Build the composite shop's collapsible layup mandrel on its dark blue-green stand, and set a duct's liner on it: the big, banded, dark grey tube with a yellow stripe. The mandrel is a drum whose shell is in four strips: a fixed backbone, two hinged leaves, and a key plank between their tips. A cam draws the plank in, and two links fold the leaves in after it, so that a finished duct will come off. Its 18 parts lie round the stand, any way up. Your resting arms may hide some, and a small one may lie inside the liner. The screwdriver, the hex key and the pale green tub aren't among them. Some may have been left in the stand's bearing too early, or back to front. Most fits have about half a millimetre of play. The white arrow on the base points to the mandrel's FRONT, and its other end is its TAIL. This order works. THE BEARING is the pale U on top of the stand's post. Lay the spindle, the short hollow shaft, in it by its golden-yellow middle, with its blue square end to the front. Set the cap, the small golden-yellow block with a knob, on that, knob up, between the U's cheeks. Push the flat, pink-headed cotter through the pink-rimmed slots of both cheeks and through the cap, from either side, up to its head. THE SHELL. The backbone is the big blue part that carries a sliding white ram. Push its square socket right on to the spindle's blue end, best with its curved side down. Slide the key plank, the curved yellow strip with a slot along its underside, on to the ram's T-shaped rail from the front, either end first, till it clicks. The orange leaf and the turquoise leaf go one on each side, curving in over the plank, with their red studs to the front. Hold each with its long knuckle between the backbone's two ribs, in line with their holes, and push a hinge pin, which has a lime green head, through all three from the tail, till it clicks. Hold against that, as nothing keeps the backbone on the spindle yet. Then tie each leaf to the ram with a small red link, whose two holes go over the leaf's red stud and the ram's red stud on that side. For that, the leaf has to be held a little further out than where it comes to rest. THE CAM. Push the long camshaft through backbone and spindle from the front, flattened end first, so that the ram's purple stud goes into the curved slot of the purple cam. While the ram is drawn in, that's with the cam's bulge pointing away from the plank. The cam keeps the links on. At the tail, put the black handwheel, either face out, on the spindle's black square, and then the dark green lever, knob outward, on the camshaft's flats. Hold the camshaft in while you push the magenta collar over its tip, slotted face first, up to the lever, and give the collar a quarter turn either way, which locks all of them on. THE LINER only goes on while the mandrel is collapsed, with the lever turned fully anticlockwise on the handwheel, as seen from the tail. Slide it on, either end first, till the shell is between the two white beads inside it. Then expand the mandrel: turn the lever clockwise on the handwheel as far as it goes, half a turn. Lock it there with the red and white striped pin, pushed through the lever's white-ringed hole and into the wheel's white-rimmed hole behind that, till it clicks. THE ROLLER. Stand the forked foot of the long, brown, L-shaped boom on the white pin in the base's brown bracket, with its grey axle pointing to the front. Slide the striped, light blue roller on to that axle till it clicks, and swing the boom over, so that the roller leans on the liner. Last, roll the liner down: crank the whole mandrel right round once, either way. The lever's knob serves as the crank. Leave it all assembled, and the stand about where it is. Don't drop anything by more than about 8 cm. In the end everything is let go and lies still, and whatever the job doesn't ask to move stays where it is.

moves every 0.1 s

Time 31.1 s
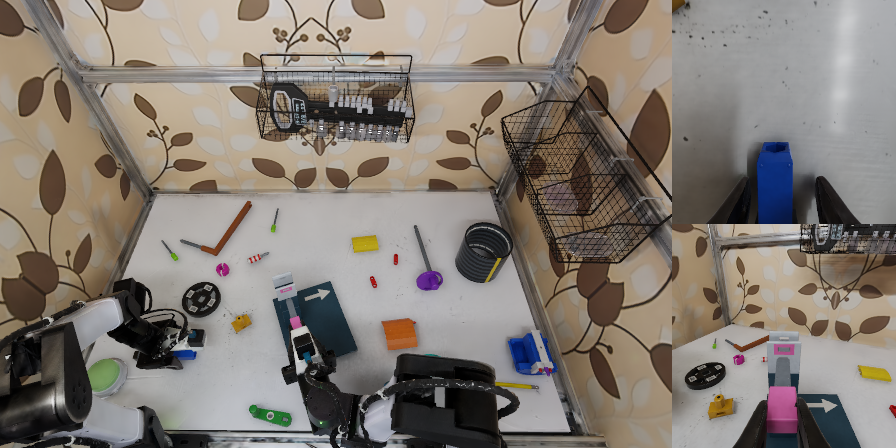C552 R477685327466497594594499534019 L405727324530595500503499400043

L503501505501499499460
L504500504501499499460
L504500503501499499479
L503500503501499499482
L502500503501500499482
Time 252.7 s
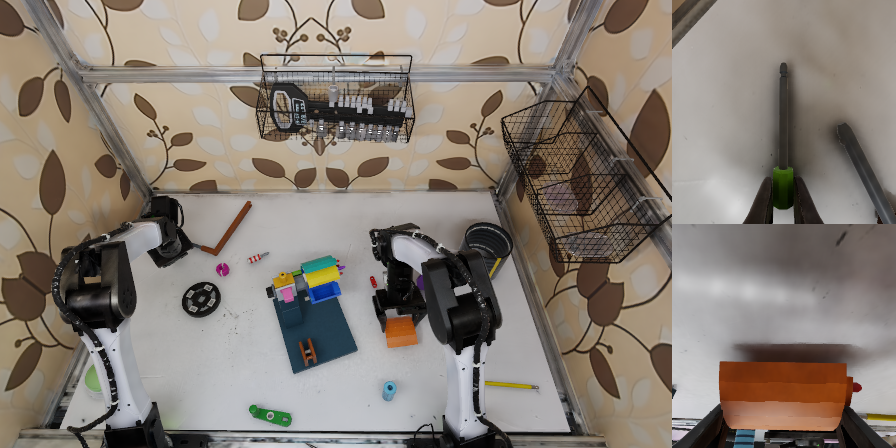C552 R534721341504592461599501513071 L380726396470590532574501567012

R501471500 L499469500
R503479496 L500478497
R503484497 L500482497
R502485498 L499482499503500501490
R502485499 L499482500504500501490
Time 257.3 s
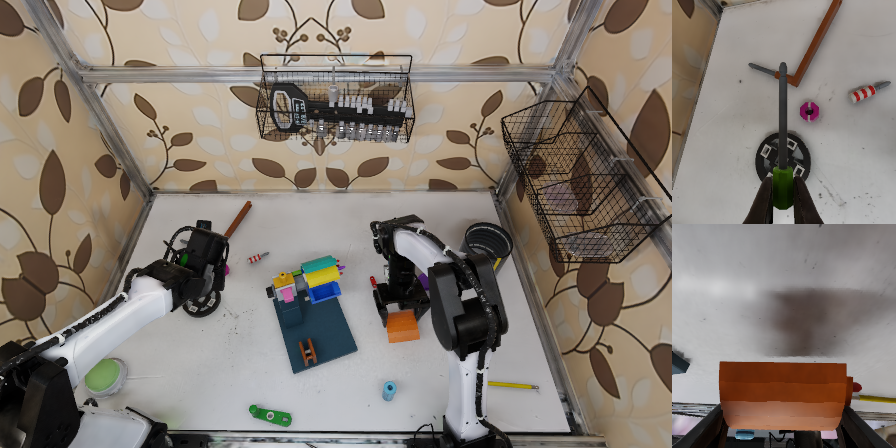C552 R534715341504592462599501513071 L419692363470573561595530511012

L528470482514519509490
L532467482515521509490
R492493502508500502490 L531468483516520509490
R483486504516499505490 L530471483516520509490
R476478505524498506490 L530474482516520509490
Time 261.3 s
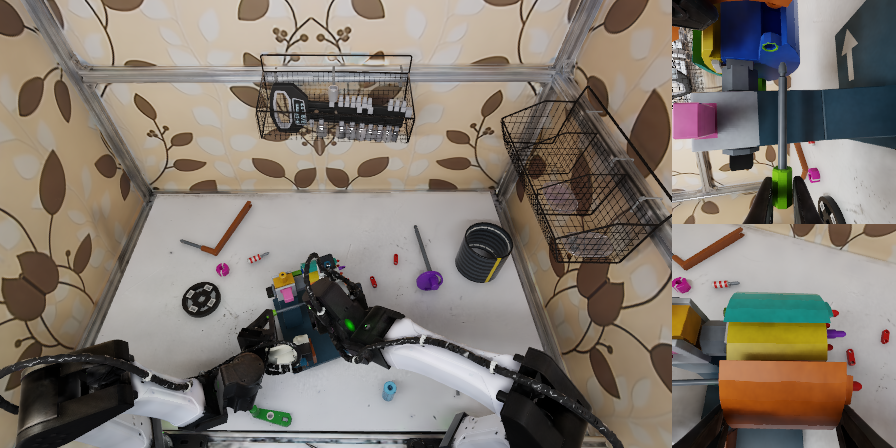C552 R494688346478564573595497532071 L460699340515518597500598482012

R494488505504501505490 L503494500501501496490
R498495502 L502496500
L502498499
hold
R501502499
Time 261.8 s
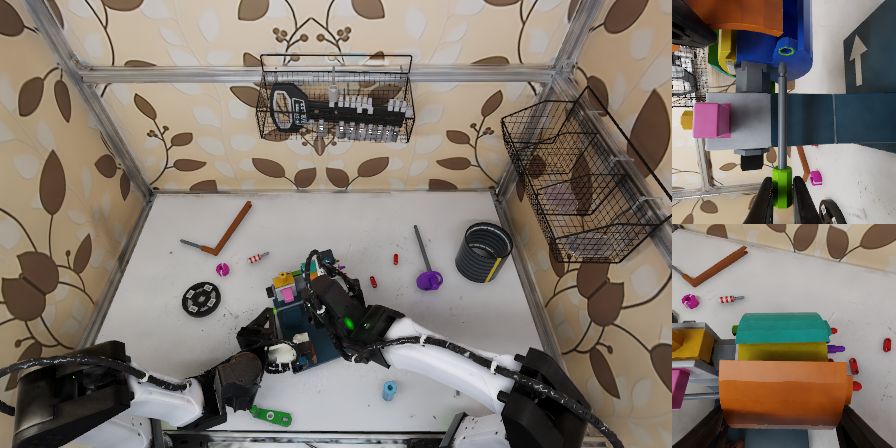C552 R492686347476561576595499531071 L460697340516517597503598483012

R501502499 L501502500
R501502499
R501502499
R501502499 L500502500
R501502499 L499502500
R501502499 L499502500
R501502499 L499502500
R501503500 L499502500
R501504501
R501505502
R500505502
R500505502
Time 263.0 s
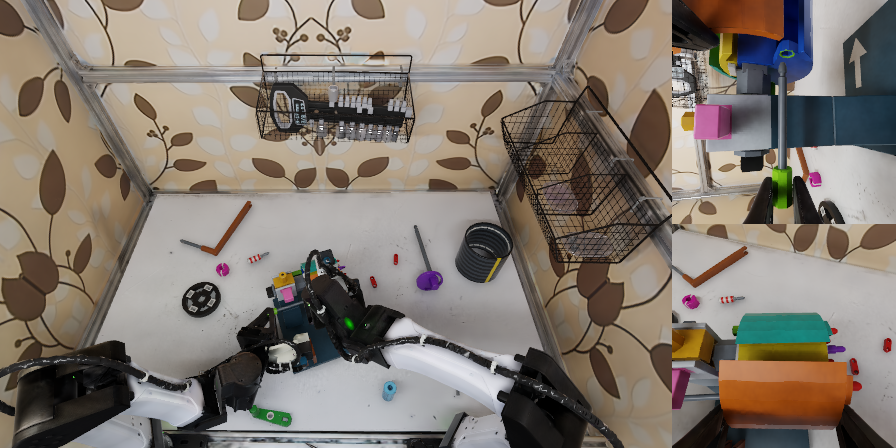C552 R492686347476561576595500531071 L461697340516517597504598482012

R500506502
R500506502
R500507502
R500507503
R500508503
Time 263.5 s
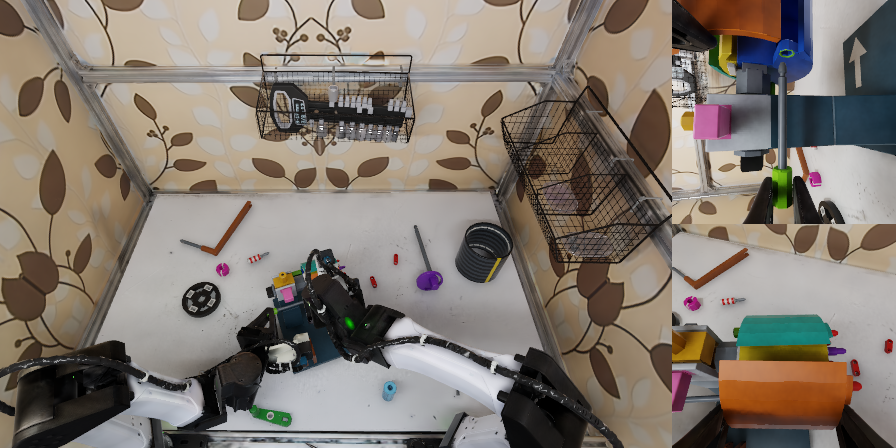C552 R492685348475560576595500531071 L461697340516517597504598482012

R499508503
R498509502
R498509502
R498508502
R497508502500498499490
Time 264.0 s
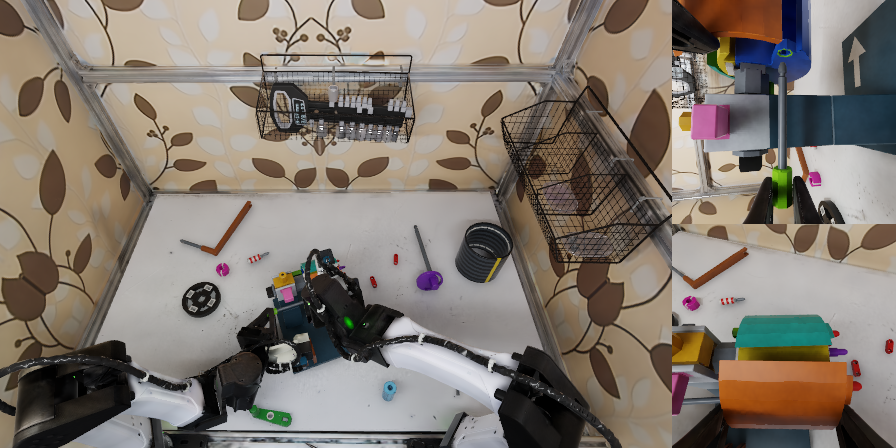C552 R492686348475560576595500531071 L461697340516517597504598482012

R495507502500497500490
R496508503499496500490
R497508503498495501490
R498509505498496501490
R499510504498496501490
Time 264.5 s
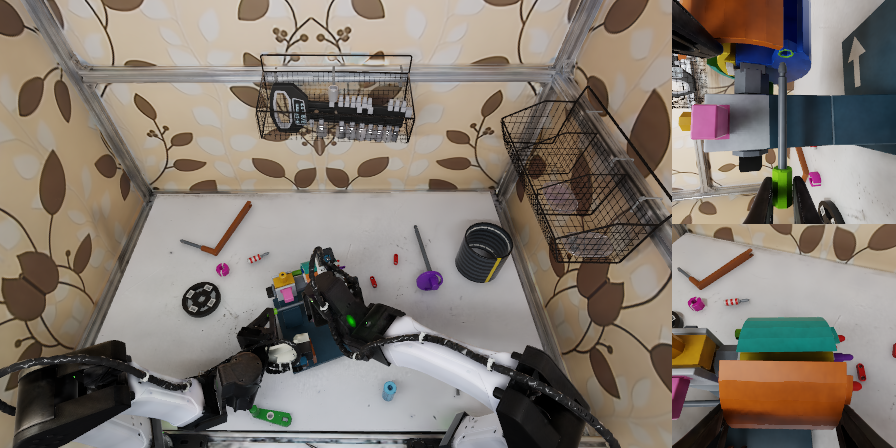C552 R491686349472560575594502534071 L461697340516517597504598482012

R499510504499496501490
R500511504499497500490
R501511502498498499490
R502510501498498498490
R502511500498498497490
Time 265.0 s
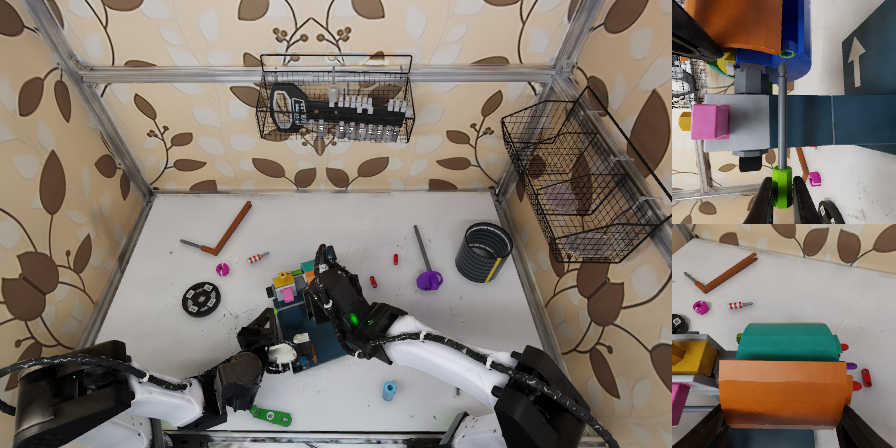C552 R491686350469559575593505535071 L461697340516517597504598482012

R502511500498498497490
R502511499498499497490
R502511499498499497490
R502511499498499497490
R502510499497499497490
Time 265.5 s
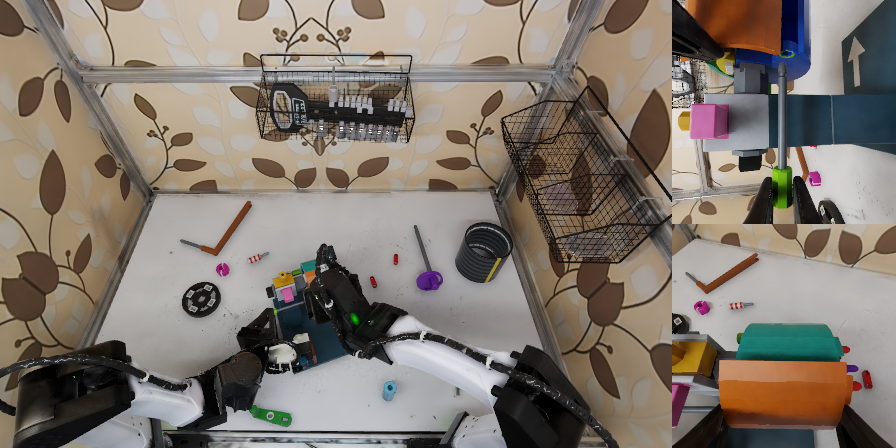C552 R490687350468558575593505536071 L461697340516517597503598482012

R502510499497499497490
R502509498498500497490
R502508498498500497490
R502508498498500498490
R502507498498500498490
R502507498498500498490
R502507498498500498490
R502507498498500498490
R502506497
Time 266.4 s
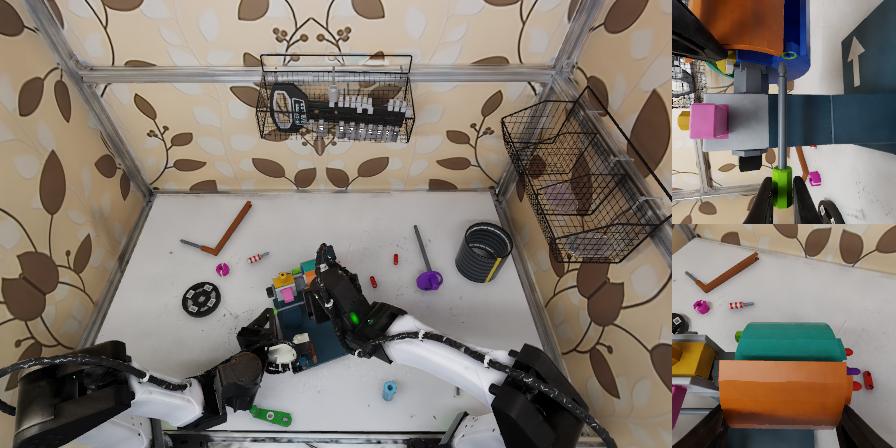C552 R490687351468558575593505536071 L461697340516517597503598482012

R502506497
R502506497
R502506497
R502506497
R502505498
R502505498
R502505498
R501505498
R501505498
R501504498
R502504498
R502504498
R501504498
R501504498
R502502496
R503499495
R504495493500501500490
R506492491
R507492493504503500490
R505489496509505502490
R497473504516506508490
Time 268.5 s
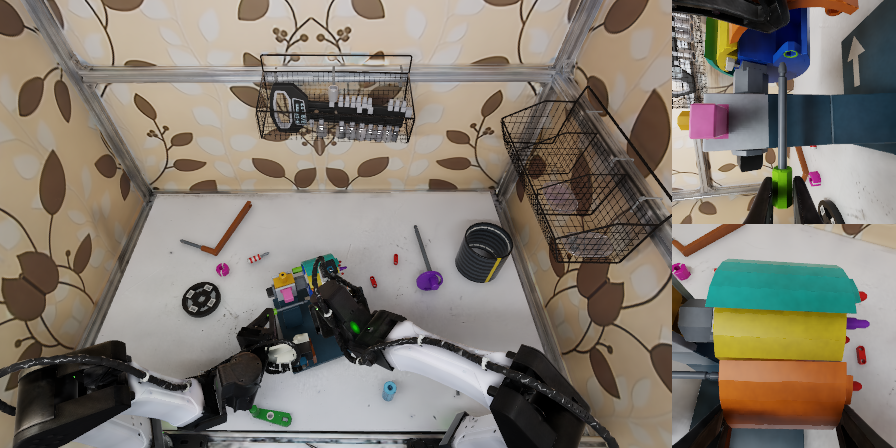C552 R495697345475567570593496536071 L461697340516517597503598482012

R494465509520508511490
R489458512522507514490
R485456512522506515490
R485454514520505516490
R484451516518505517490
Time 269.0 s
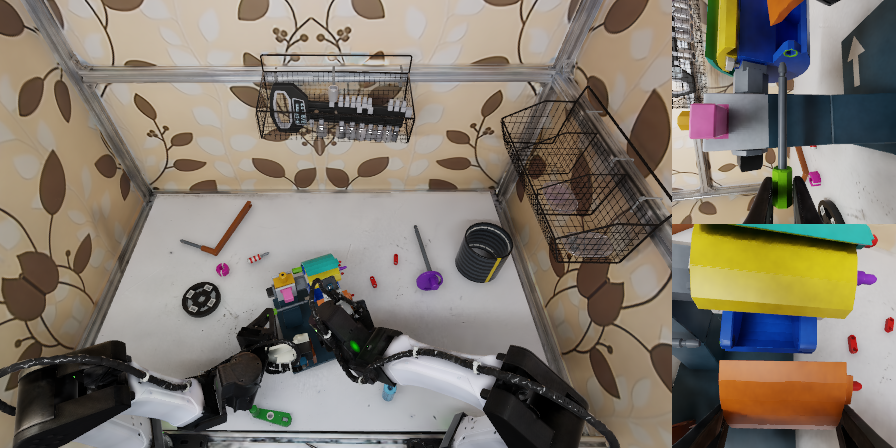C552 R497702342481564574593488534071 L461697340516517597503598482012

R483450518516504518490
R483450518515504518490
R483452517514503517490
R483453517514503516490
R483456516513503516490
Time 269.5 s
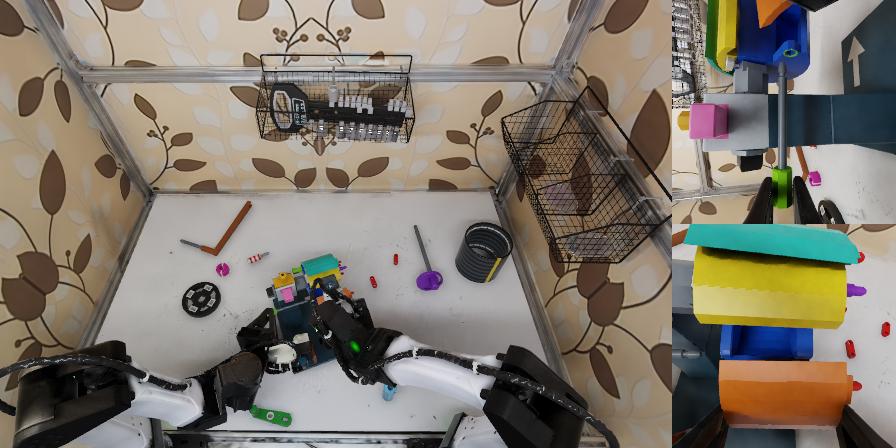C552 R497700343481561577594489533071 L461697340516517597503598482012

R484457516513503515490
R483458515512502515490
R483459515512502515490
R483460514511502514490
R482461514511502514490
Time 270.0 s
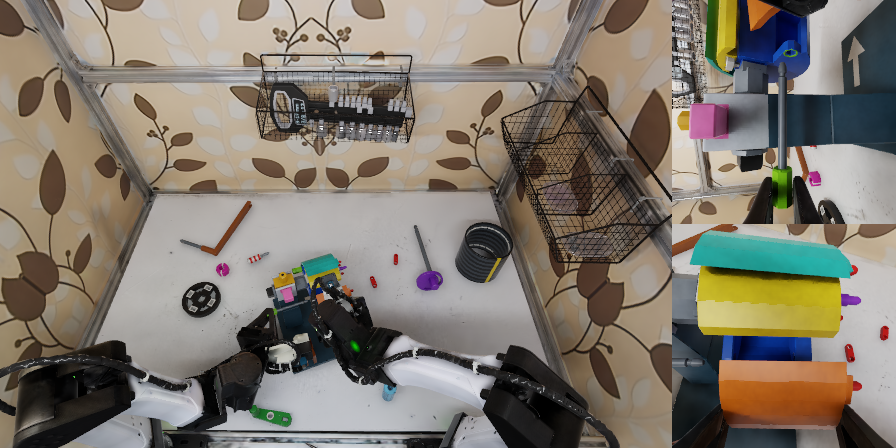C552 R496698344480559578594490531071 L461697340516517597503598482012

R483463513510502513490
R484469511509501512490
R487477508507500510490
R487480507506499510490
R486481507505498510490
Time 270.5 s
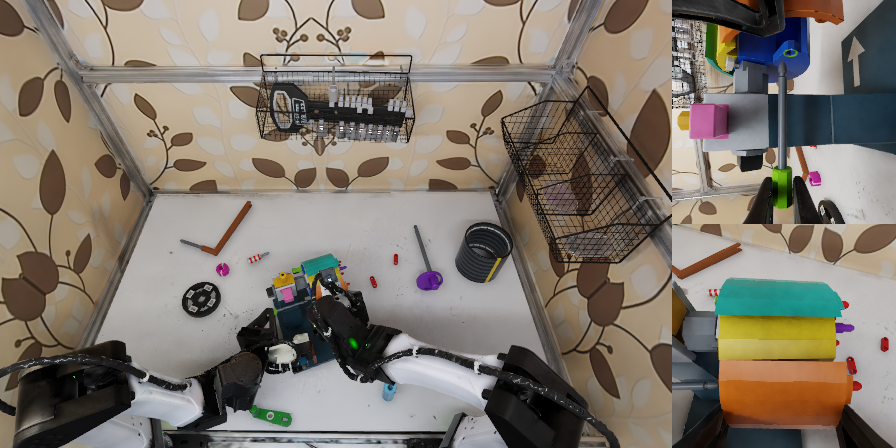C552 R494694346478555581595494530071 L461697340516517597503598482012

R487483507504496510490
R488484508504495510490
R489486508504495509490
R492487508504495509490
R493490507503496508490
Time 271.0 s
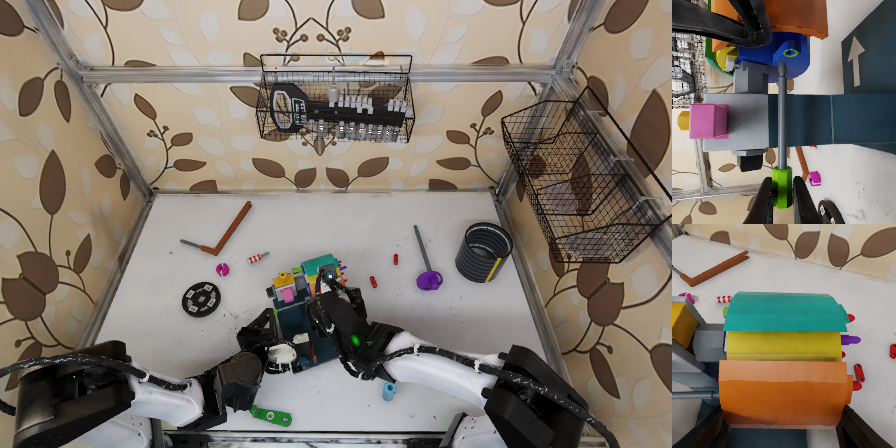C552 R493693348473553580594497533071 L461697340516517597503598482012

R494492507503496507490
R494491505503497506490
R494491504503497506490
R494491503503498505490
R494491503503498505490
